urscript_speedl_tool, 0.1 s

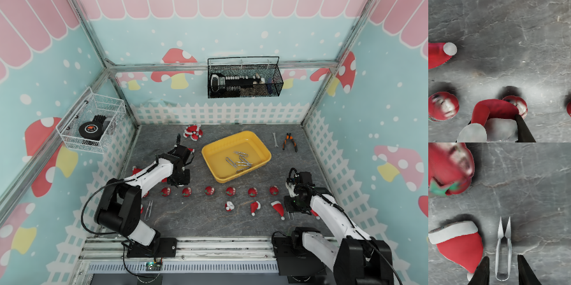R 357 842 285, 2 99 15, 100 -3 3, 28. L -165 809 394, -1 99 14, 100 0 6, 34. Camera 884, 0 78 63, 100 0 0

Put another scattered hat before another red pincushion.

speedl(in_tool([0.102, -0.079, -0.064, 0.05, -0.05, -0.21]), a=5) # right
rq_move(177) # right
speedl(in_tool([-0.105, 0.095, -0.005, -0.01, 0.03, 0.16]), a=5) # left
rq_move(176) # left
